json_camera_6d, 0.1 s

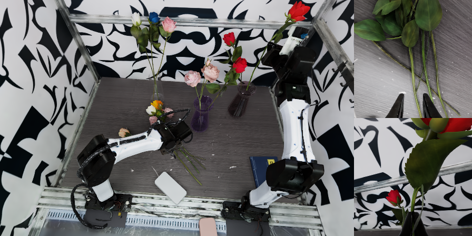R 353 -275 713, -7 -82 56, 96 10 27, 2. L -29 134 920, 2 23 97, 90 -44 8, 23. Camera 928, 1 -54 -84
{"right": {"position": [0.353, -0.275, 0.713], "rotation": [0.285, -0.558, -0.780, 0.956, 0.104, 0.275], "gripper": 0.002}, "left": {"position": [-0.029, 0.134, 0.920], "rotation": [-0.444, -0.870, 0.215, 0.896, -0.437, 0.082], "gripper": 0.023}}

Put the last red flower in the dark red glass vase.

{"right": {"position": [0.353, -0.288, 0.686], "rotation": [0.259, -0.468, -0.845, 0.962, 0.045, 0.270], "gripper": 0.000}, "left": {"position": [-0.029, 0.134, 0.920], "rotation": [-0.444, -0.870, 0.216, 0.896, -0.437, 0.081], "gripper": 0.022}}
